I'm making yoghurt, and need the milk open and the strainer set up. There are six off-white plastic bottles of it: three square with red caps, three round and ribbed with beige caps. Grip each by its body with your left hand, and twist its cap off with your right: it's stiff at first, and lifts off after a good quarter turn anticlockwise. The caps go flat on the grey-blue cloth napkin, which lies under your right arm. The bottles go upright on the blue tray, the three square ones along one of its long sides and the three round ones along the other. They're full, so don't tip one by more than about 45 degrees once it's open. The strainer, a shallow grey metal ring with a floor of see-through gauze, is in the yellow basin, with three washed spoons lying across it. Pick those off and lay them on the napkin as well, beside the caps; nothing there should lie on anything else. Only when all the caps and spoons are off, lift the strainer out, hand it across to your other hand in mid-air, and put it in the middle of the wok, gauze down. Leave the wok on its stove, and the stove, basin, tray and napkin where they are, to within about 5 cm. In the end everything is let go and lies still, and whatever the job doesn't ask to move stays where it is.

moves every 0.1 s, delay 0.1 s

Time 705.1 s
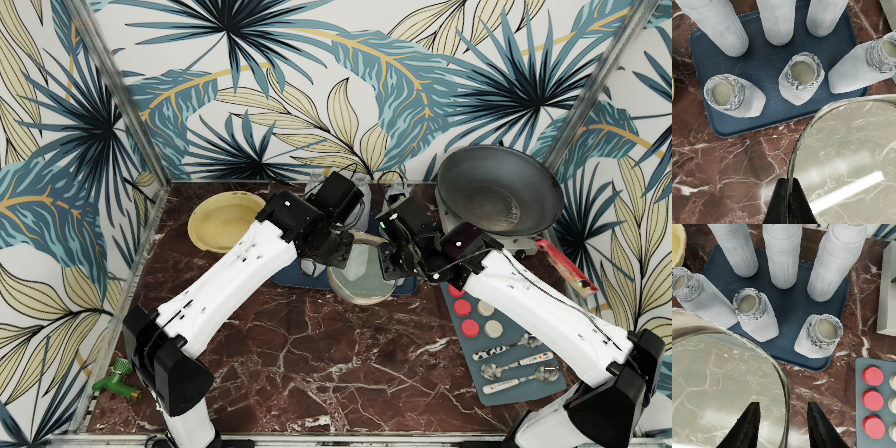C552 R532661358486582555597500525035 L500661361515590541594500466003

R500504500
hold
hold
hold
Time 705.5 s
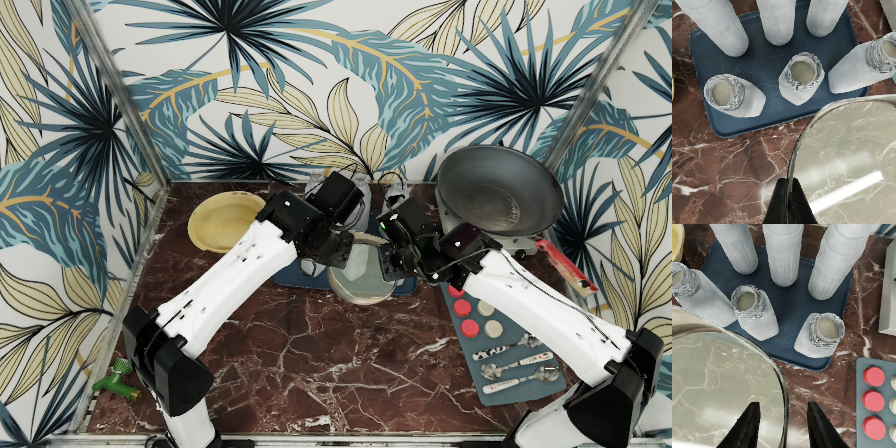C552 R532662359485582555597500526035 L500661361515590541594500466003

hold
hold
R501500500500500499465
R502500500500500499465
R500500500500499500486
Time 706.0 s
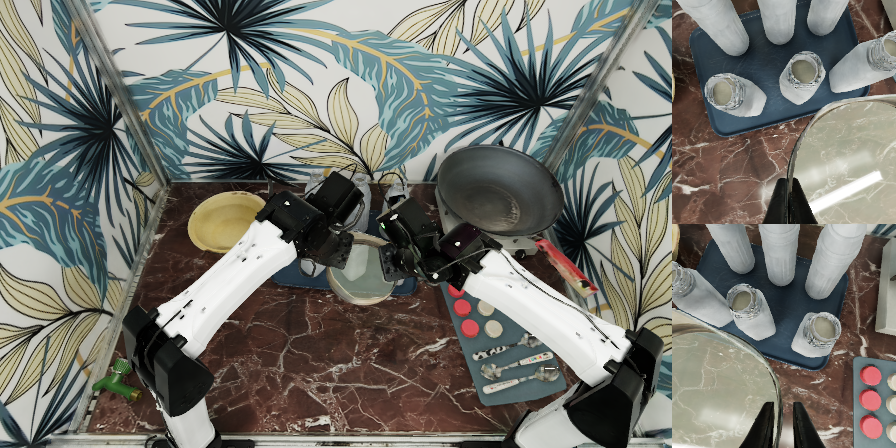C552 R533663359487583554597499525010 L499661361515590541594500466003

R497498500 L502499500
R497498500 L502499500
R498498500 L502499500
R498498500
R498498500
R498498500
R498498500
R498498500
R498498500
R498498500
R498498500
R498498500
R498498500 L501498500501500499527
R498498500 L501497499501500499527
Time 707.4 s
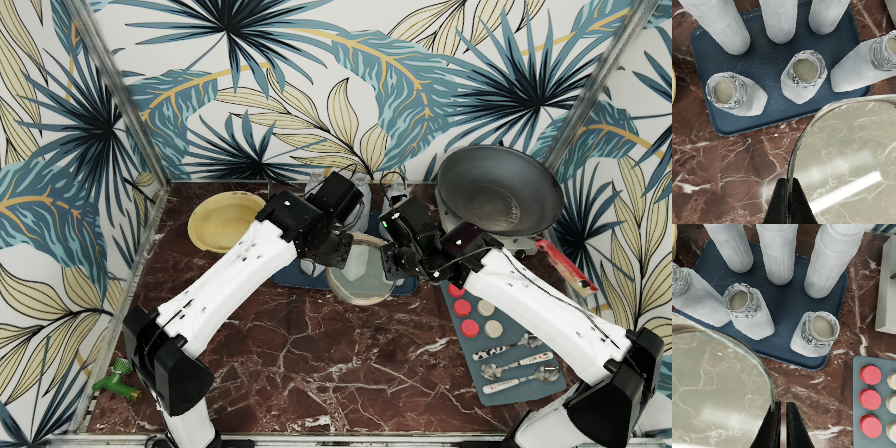C552 R533663359486583554597499525005 L499661361514590541594501466010

R498495501502501502496 L499488495501500499519
R501493504502503503500 L494482491
R511491511503505503500 L485474486
R520490516503506503500 L479467482
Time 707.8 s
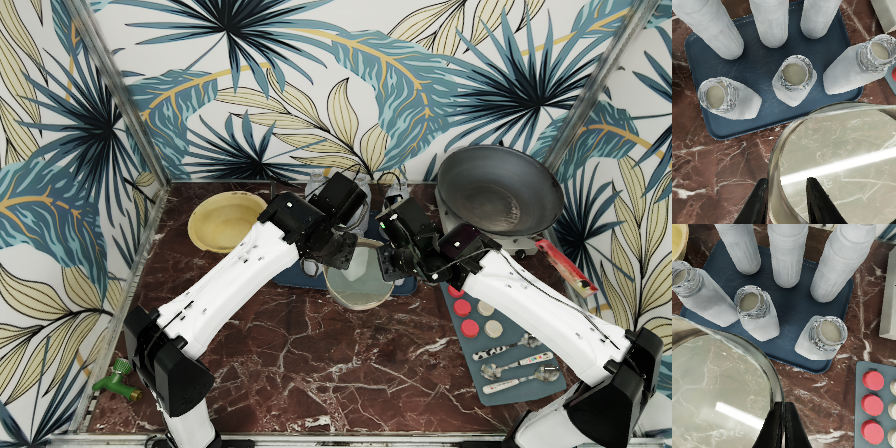C552 R531662359484582555596499528003 L502659361517589542593499464029

R531488523504507504498 L468472478498498502500
R539485528505508504498 L459476476498498502500
R541484527505507504498 L453483476498498503500
R541483525505505504498 L449490478497499503500
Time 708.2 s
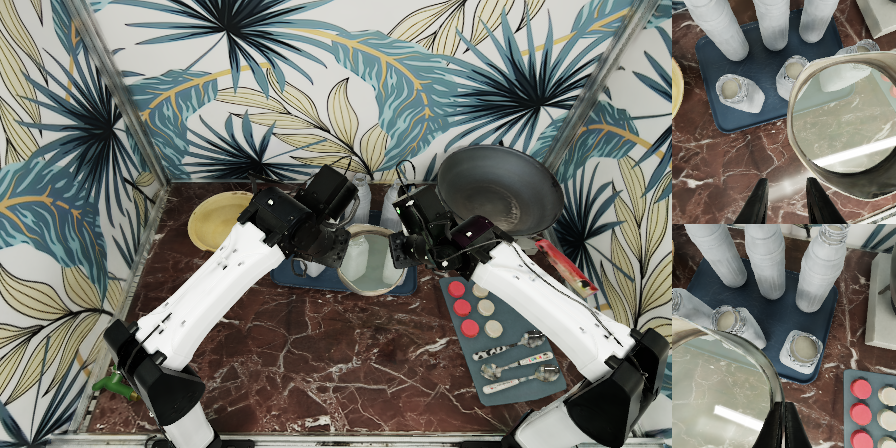C552 R538661366486580558597500524003 L497651356519588544593498464029

R540485524505505504498 L460498484496499504500
R539486524505504504498 L475503489496500505500
R538487523505504503498 L487505492496501505500
R538487523505504503498 L489507493496500505500
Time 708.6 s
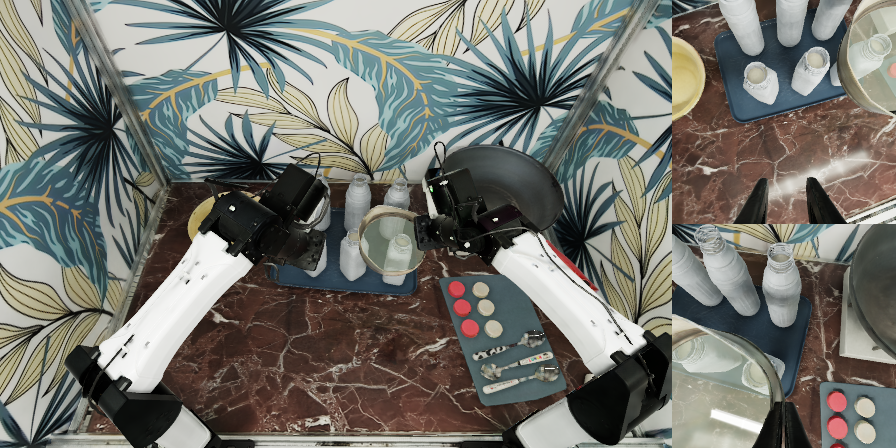C552 R551658375488578562598500519003 L488647353519587545594498465029

R538487523504504503498 L489506493496500504500
R538488525504504504498 L489506493496500504500
R537488527504504504498 L490504494496500503500
R536492529504504503498 L492502496498499502500
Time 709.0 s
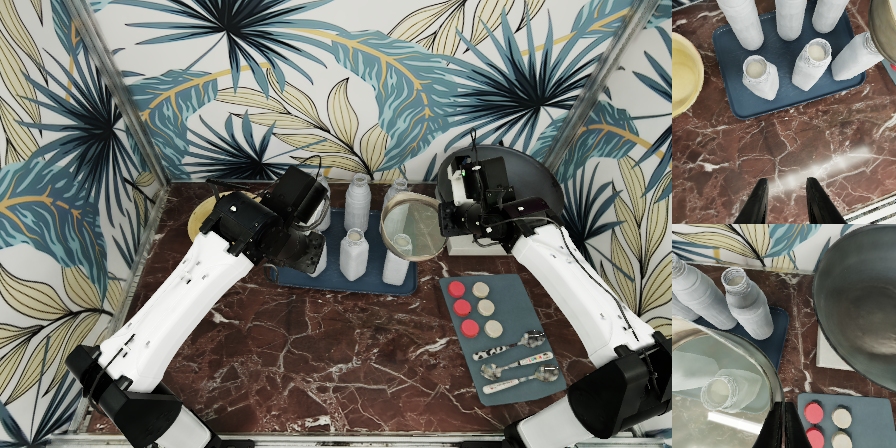C552 R563656383490575565599500515003 L487649352517589543593499464029

R535496528503504503498 L494500498
R535497528503504503498 L497499500
R536496528503505503498 L498498500
R537495529503505503498 L499498501
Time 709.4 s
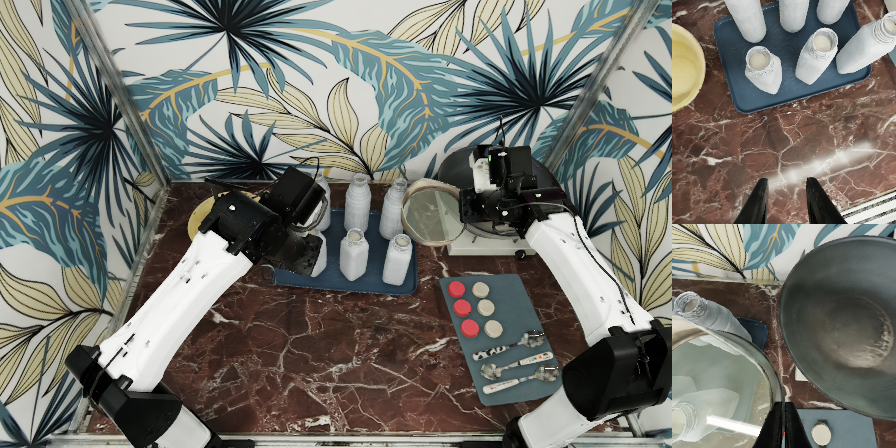C552 R575656391492574567599500511003 L486650351516590541594500465029

R537496528503505504498 L500498500
R538497528503505504498
R538498527502504504498
R537498527502504503498
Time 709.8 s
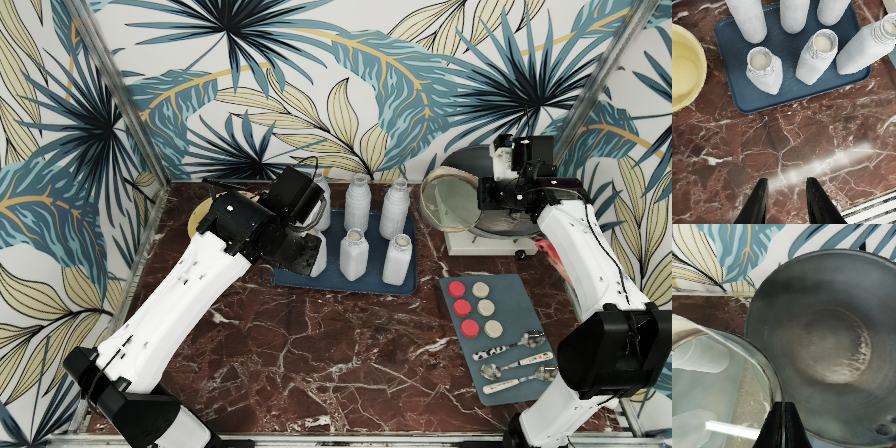C552 R586657400495573568600501507003 L486649351516590541594499465029

R537498527502504503498
R537500525502505503498
R538501525502505504498
R539502524501505504498
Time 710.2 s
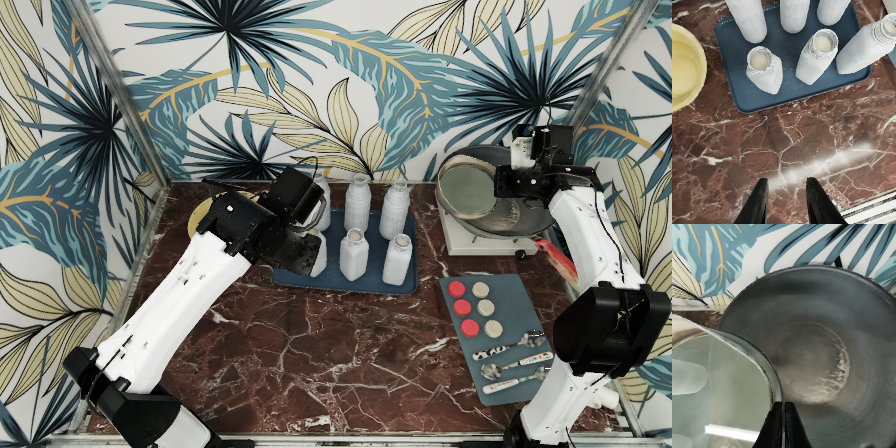C552 R598657409497571570600501503003 L486649351516590541594499465029

R539505524501505504498
R538508523499505504498
R537516519497505504498
R536522518496505504498
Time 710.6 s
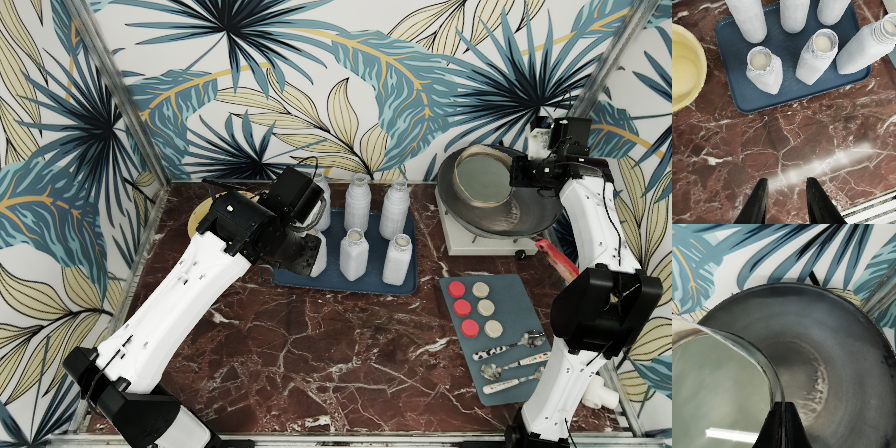C552 R609658418499569572600502499003 L486649351516590541594500465029

R533532513494505505498
R530537511492505505498
R520528505494504505498
R515531502493503504498
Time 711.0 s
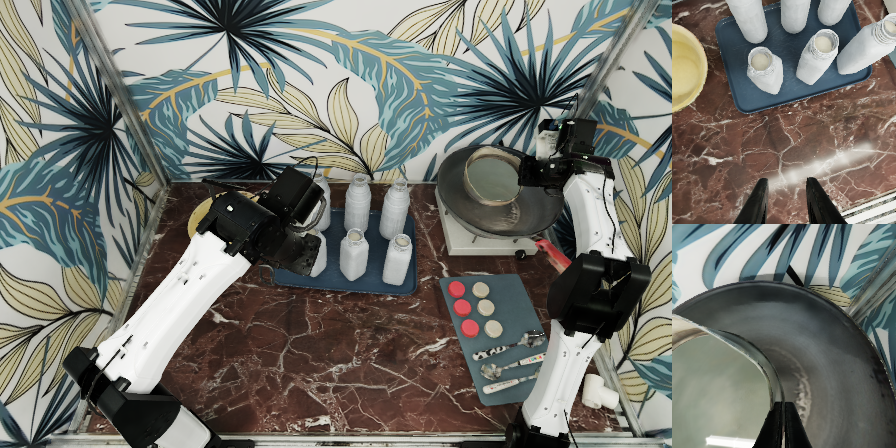C552 R619667424501572569600502496003 L485649351516590541594500465029

R513534499493503504498
R512530498494503504498
R512537498493503504498
R512539497493503504498
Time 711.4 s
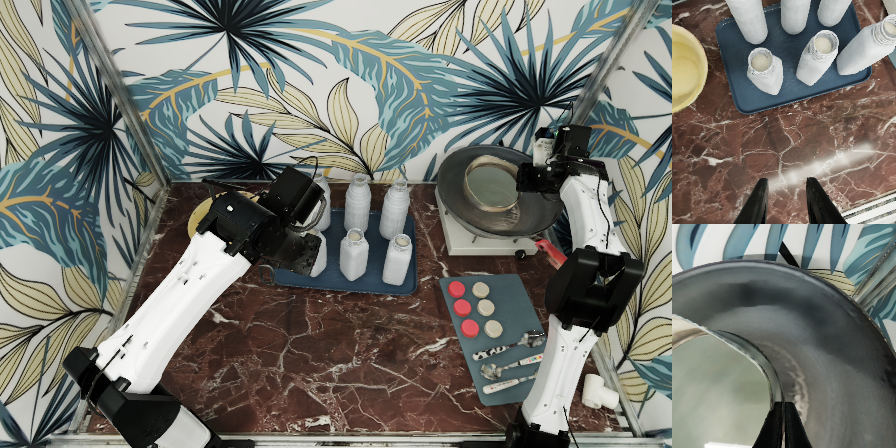C552 R620674426501576565600503496003 L486649351516590542594500465029

R511539497493503504498
R510533497494503504498
R510529497494504504498
R510525496495504503498
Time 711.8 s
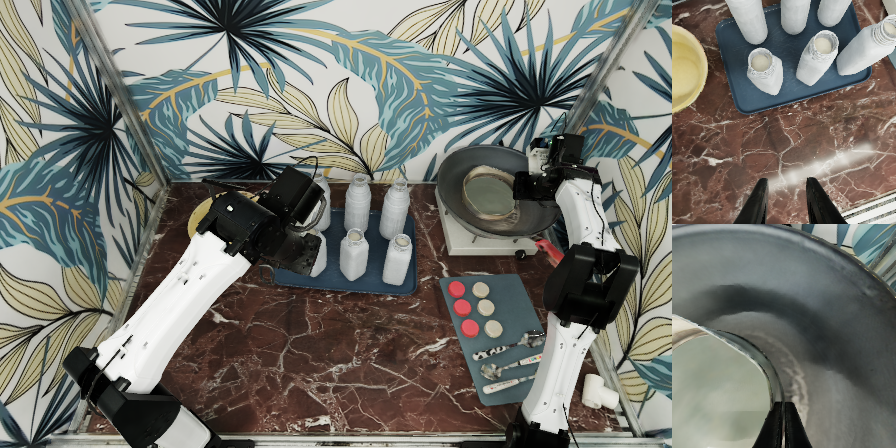C552 R621683426500579562600503496003 L486649351516590542594500465029

R510523496496504503498
R510522496496504503498
R510522496496504503498
R510522495495504503498
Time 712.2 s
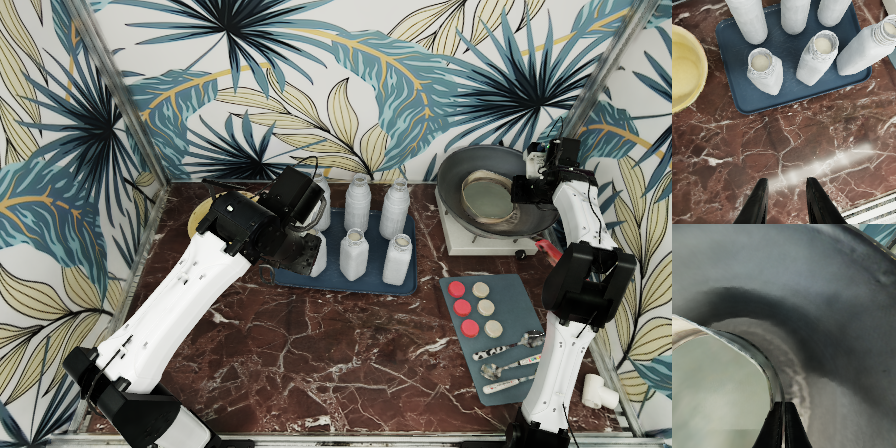C552 R621686426500580560600503496003 L486649351516590542594500465029

R510523495495504503498
R511523494495504503498
R511521494495504503498
R510520493495504503498
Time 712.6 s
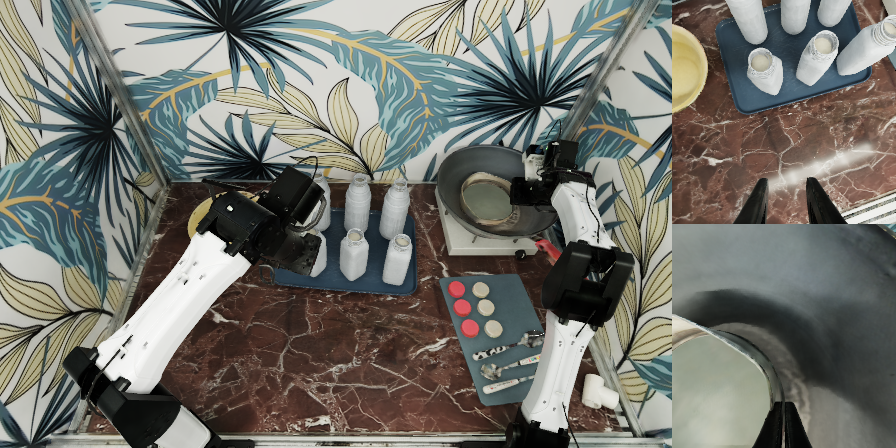C552 R622689426500580560600503496003 L486649351516590542594500465029

R509519493495504503498
R508519493495504503498
R508519493495504503498
R508519493495504503498
R507518493495504503498
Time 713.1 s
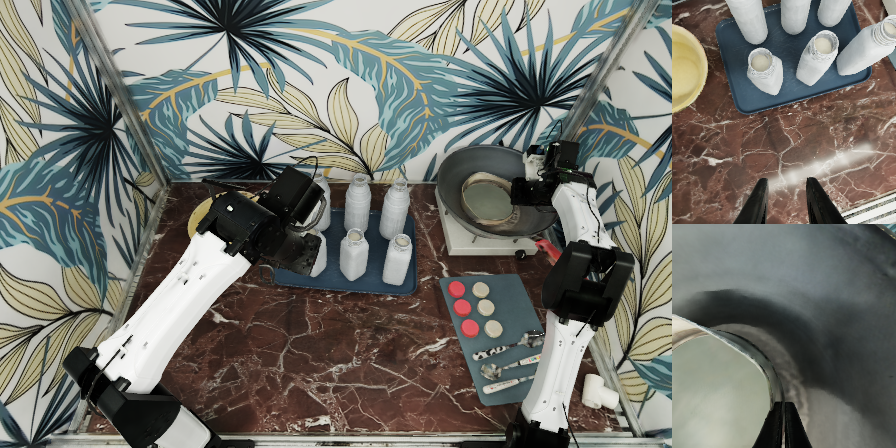C552 R622689426499580560600504496003 L486649351516590542594500465029

R506516493495503502498
R504514494495502501498
R504513494496502499498
R503512495496501499498
